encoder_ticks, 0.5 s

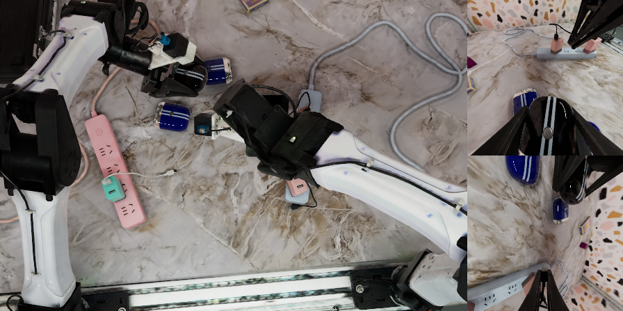R joints 47 98 69 -34 23 -44, 322 -59 110, 57 4 -82, 82 -9 57, 9. L joints -14 143 116 -67 62 94, 416 55 75, -24 -86 -46, -96 26 0, 59. Camera 73 13 813, 24 -3 -97, -9 -100 1
2582,3166,2828,1663,2308,1544,9,1887,3679,3364,1289,2753,3114,59

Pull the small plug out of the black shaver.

2586,3287,2949,1428,2254,1681,0,1935,3723,3430,1325,2599,3043,18
